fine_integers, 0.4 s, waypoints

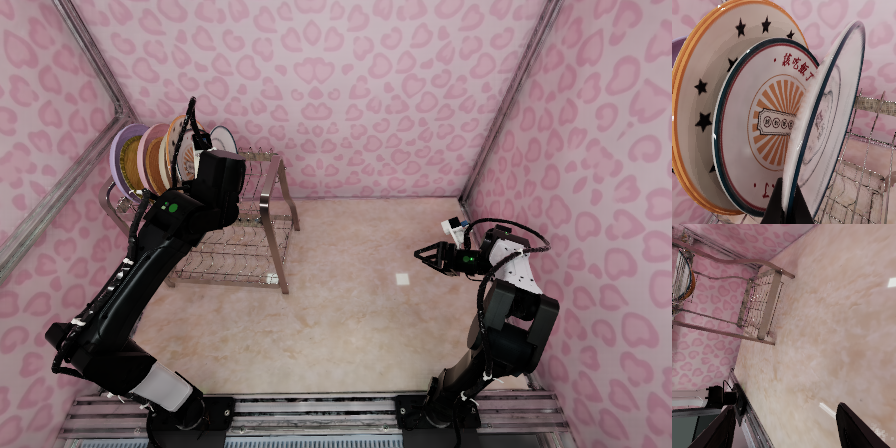R 332 -294 203, 38 84 -39, 25 -51 -82, 69. L 391 234 436, 81 48 -32, 44 -88 -20, 5. Camera -122 -60 890, 64 0 -77, -1 -100 -1
33173,-29401,20306,-20220,-271,-5719,6886,39145,23419,43552,-22298,-3629,-15022,495

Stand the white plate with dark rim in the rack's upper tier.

33185,-29402,20275,-20211,-325,-5704,6954,38994,23538,43398,-22243,-3572,-14861,0
